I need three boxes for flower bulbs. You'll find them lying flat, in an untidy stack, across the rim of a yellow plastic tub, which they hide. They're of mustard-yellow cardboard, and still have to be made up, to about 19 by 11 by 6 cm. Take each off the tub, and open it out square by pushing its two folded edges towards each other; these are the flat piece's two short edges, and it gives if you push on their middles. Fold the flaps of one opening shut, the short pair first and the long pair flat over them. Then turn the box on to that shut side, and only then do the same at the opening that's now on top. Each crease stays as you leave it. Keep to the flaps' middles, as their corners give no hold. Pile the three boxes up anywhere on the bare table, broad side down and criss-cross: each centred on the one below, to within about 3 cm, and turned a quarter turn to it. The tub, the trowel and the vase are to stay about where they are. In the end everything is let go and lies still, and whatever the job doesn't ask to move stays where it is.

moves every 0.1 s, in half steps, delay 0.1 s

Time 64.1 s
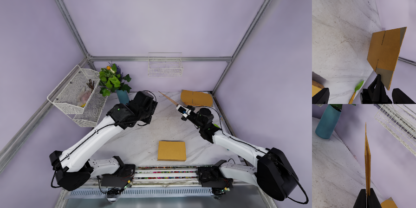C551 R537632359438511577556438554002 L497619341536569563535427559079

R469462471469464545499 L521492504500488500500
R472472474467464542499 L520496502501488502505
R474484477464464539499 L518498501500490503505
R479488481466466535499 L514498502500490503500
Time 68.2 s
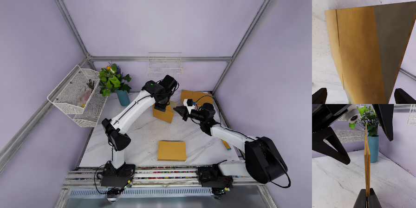C551 R531631354409504540540494592002 L515627361519586547534449579084

R502542499496496495499 L480582465457504517500
R502540499 L480566465464504513500
R502536499 L482556474473502508500
R502532499 L485550481482500507500
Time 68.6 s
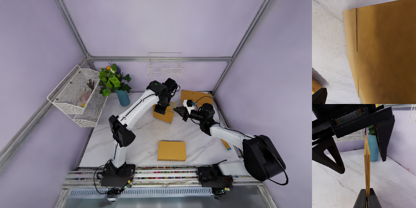C551 R531633354408505539539493592002 L514637358513594533538465585084

R500532500 L487544487487500506500
R500522500 L488532489491500502500
R500508500502500499517 L491520489493500501500
R500508500502500499517 L490520488491500502500
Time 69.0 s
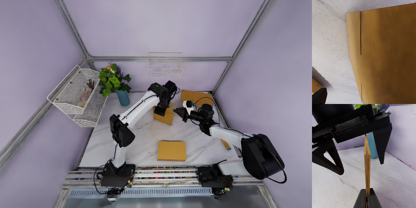C551 R531636354408507539538495592005 L514640358513594532539466586084

R500508500502500499535 L488522489490500503500
R500514500496500498523 L487524487490500503500
R512516493493500498530 L486526486488500504500
R526514487494500499519 L485526484488500504500
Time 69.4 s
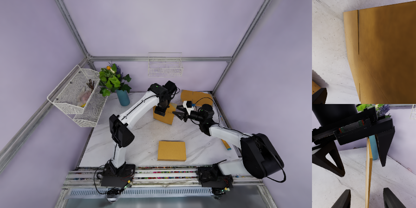C551 R531636354408506539538492592044 L515640359514593533538464585084

R548508477494500499510 L482528481487500506500
R566496468 L482530481487500506500
R543510461512498498500 L482532481487500506500
R512536457518496493500 L483530483487500506500
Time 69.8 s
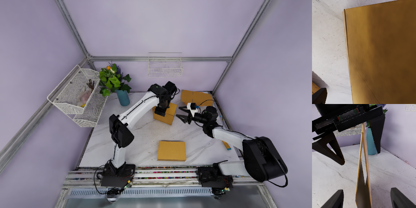C551 R540639352409507541541494591058 L515642359514594532538465585084

R488566459522496490494 L483526483488500504500
R478570463528498490494 L486520486491500502500
R484540480525500493500 L487518487491500502500
R489528486529504495500 L488512489493500501500
